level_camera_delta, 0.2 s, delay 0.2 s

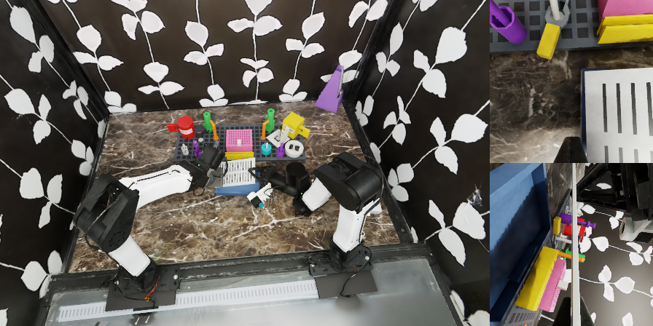R 17 783 481, -82 19 53, -26 -96 -5, 3. L -130 813 473, 5 86 52, 100 -3 -4, 0. Camera 880, -1 84 55, 100 1 0

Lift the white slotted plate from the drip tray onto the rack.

R506501503493505494497 L443473493501502502500
